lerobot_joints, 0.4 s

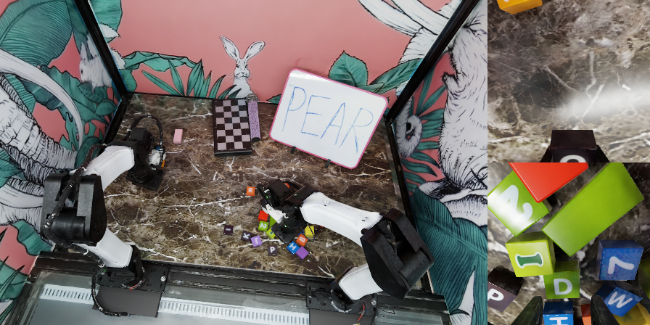R joints 44 86 47 -49 1 -4, 170 -140 38, 2 1 -100, 74 -68 1, 38. L joints 3 90 55 -47 -1 14, 282 315 61, 11 1 -99, -20 -98 -3, 28. Camera -140 -20 920, 54 4 -84, 10 -100 2
{"right_j1.pos": 44.3, "right_j2.pos": 86.5, "right_j3.pos": 46.5, "right_j4.pos": -48.8, "right_j5.pos": 1.0, "right_j6.pos": -3.6, "right_grip.pos": 41, "left_j1.pos": 3.0, "left_j2.pos": 90.3, "left_j3.pos": 54.5, "left_j4.pos": -47.3, "left_j5.pos": -0.8, "left_j6.pos": 13.6, "left_grip.pos": 30}

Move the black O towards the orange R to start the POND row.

{"right_j1.pos": 44.8, "right_j2.pos": 86.0, "right_j3.pos": 45.8, "right_j4.pos": -47.8, "right_j5.pos": 0.2, "right_j6.pos": -4.7, "right_grip.pos": 41, "left_j1.pos": -26.1, "left_j2.pos": 95.0, "left_j3.pos": 59.2, "left_j4.pos": -47.8, "left_j5.pos": -0.7, "left_j6.pos": -29.1, "left_grip.pos": 0}
